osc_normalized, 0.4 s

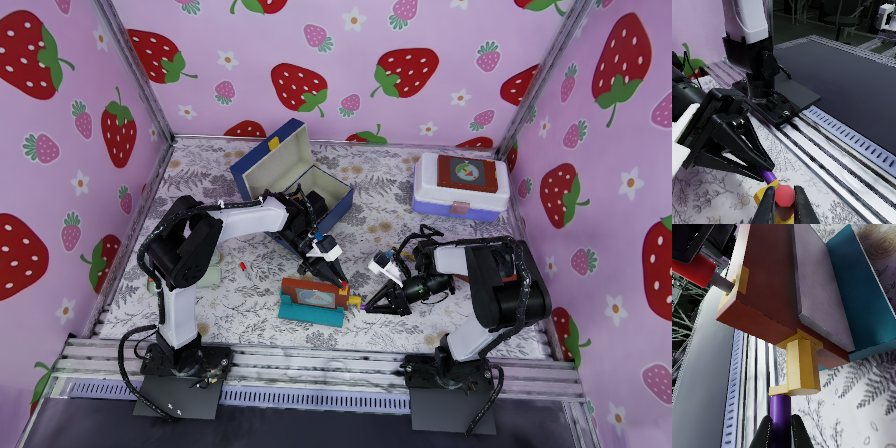R 129 -121 77, -28 88 -39, 70 -9 -71, 12. L 156 -47 156, -63 -73 -27, -75 66 0, 11. Camera -194 -42 911, 56 1 -83, 4 -100 1

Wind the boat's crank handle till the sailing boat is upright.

[0.000, 0.000, -0.003, -0.002, 0.008, 0.006, 0.81, 0.002, 0.005, -0.052, 0.016, 0.006, -0.001, 1.00]
